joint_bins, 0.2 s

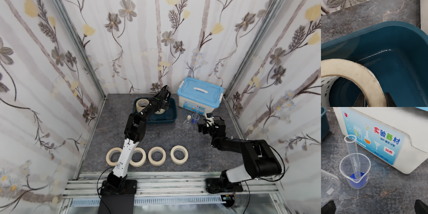R joints 5 86 24 34 -3 -6, 384 -264 97, 88 12 -46, 17 -98 8, 95. L joints -26 144 126 -33 -2 -5, 574 22 77, 58 -23 -78, -38 -93 -1, 24. Camera -125 72 903, 63 -2 -77, -2 -100 0

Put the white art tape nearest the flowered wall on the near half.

128 128 128 128 128 128 255 128 119 127 120 128 128 0
